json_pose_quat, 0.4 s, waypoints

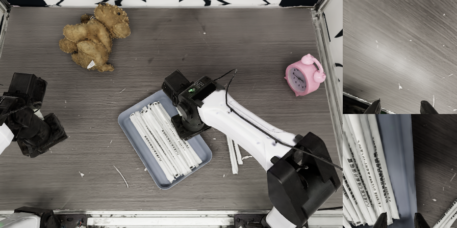R 262 -87 78, -2 0 -100, 44 -90 0, 27. L 216 282 121, -2 0 -100, 55 -84 -1, 40. Camera 52 -29 843, 32 0 -95, 0 -100 0
{"right": {"position": [0.262, -0.087, 0.078], "rotation": [0.000, -0.975, -0.224, 0.009], "gripper": 0.027}, "left": {"position": [0.216, 0.282, 0.121], "rotation": [0.003, -0.959, -0.284, 0.009], "gripper": 0.040}}

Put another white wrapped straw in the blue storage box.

{"right": {"position": [0.214, -0.242, 0.043], "rotation": [0.004, -0.996, -0.086, 0.010]}, "left": {"rotation": [0.004, -0.959, -0.285, 0.009]}}
